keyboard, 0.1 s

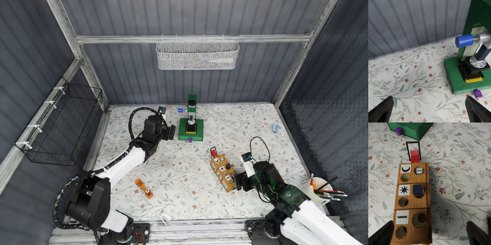R 250 762 334, -29 68 67, 92 1 39, 92. L -112 682 548, 12 48 87, 97 13 -21, 92. Camera 880, -1 77 63, 100 1 0

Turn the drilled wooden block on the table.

R> a3 f3 s3 k1
